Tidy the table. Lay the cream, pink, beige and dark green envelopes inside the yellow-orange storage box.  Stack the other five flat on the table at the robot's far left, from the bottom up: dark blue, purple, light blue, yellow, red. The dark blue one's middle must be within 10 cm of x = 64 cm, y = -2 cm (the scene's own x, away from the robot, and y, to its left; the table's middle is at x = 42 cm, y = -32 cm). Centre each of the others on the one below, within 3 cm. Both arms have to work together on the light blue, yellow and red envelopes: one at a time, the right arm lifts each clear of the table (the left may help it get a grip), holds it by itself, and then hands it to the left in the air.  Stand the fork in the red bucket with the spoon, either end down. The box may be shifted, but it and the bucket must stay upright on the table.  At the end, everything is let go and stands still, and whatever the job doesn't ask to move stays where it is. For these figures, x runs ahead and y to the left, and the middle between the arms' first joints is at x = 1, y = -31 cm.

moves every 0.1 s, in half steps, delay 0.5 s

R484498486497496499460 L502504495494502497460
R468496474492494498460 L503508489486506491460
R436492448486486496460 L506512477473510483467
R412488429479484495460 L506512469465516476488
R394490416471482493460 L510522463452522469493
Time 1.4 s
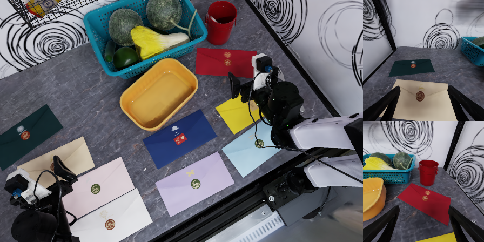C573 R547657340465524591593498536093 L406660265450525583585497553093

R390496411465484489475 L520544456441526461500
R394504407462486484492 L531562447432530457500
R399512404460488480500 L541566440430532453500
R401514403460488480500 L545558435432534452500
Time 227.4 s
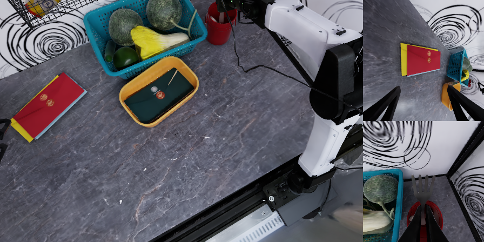C573 R531642396475558578595502530009 L380656288506569572548434558092

R501538506
R501532506
R502530504
R501532502
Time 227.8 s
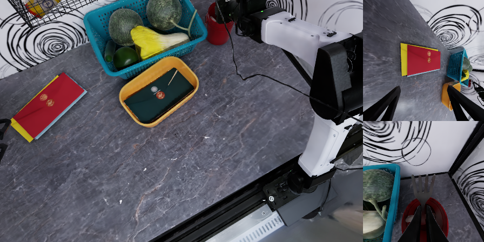C573 R531649395474554580595502530009 L380656288506569572548434558092

R503534501
R503532501
R503522501
R503506501
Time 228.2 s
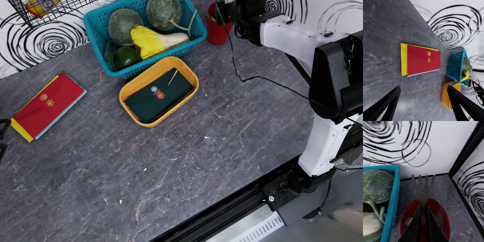C573 R531650396473551582595502530009 L380656288506569572548434558092

R501496502
R503494501
R503496501
hold
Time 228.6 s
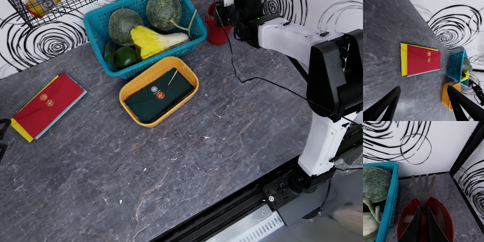C573 R531653396474552581595502530009 L380656288506569572548434558092

hold
hold
hold
hold
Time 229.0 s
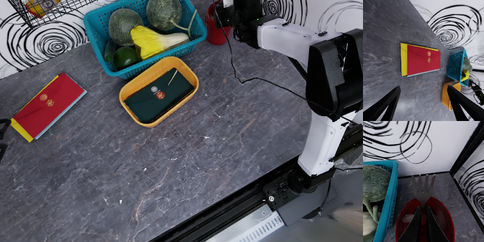C573 R531654396474552581595501530009 L380656288506569572548435558092

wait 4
R500496500500500500531
R500496500500500500531
R500494500500500500522
R500494500
R500486496
R502478492
R507466478
R512454462
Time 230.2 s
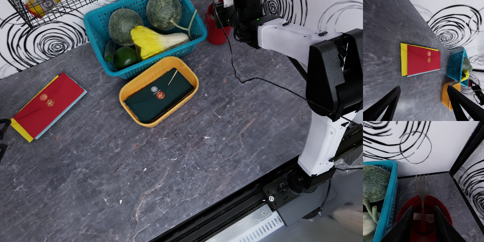C573 R531654396474552581595501530038 L380656288506569572548435558092

R520434435
R524420417
R527416406
R528418404
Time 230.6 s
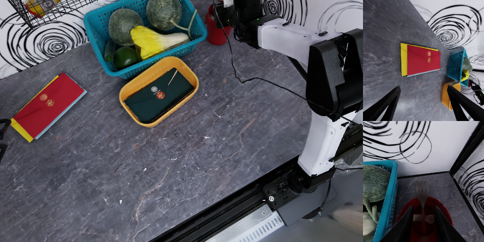C573 R531654396474552581595501530038 L380656288506569572548435558092

R523440415
R516464428492500498500
R507492453492500498500
R500512470489498497500
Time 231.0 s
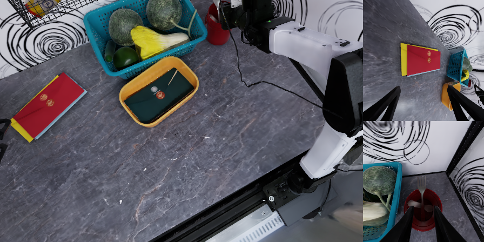C573 R534647388474552582595501530038 L380656288506569572548435558092

R494518480490498498500
R494514485493498499500
R493510488493498499500
R492510489
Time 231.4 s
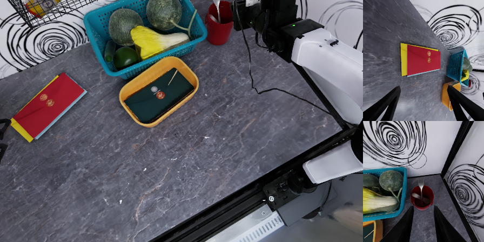C573 R539631376474548584596500529038 L380656288506569572548435558092

R492506489
R494502492
R496498497
R500496500
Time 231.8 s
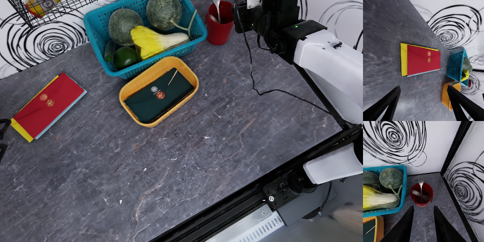C573 R540632374475550583596500529038 L380656288506569572548435558092

R500494500
R500494500
R498492501
R498494501
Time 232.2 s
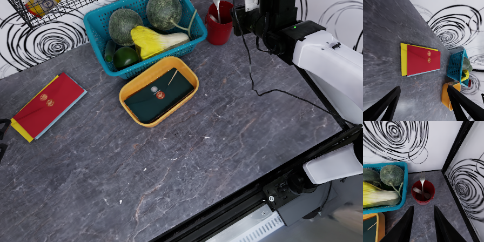C573 R539634373474553581595500530038 L380656288506569572548435558092

R498496501
R498496501
R498496501
R498496501
R498496501
R499496503
R501496502
R499496503
R501496502
R501496502
R501496502
R501496502
R501496502
hold
R501496502
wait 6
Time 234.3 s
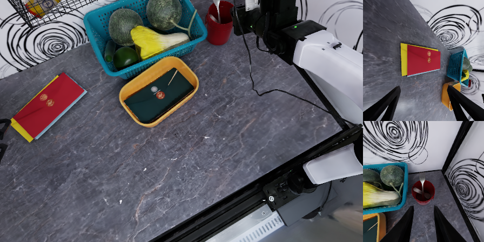C573 R539633373474553581595501530038 L380656288506569572548435558092

done
